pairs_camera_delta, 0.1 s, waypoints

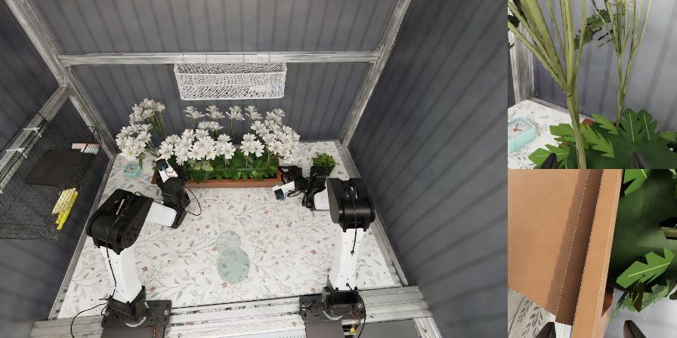R 119 16 1018, -68 -41 61, -16 -73 -67, 44. L -339 -13 920, -48 -71 52, 87 -44 22, 47. Camera 880, 2 -63 -78

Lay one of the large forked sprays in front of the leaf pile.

R: position x=-3 y=-3 z=-1 rotation rx=+0.4 ry=+0.8 rz=+1.3 grip=+1 | L: position x=-12 y=-7 z=+10 rotation rx=-0.1 ry=+0.0 rz=-2.0 grip=-1
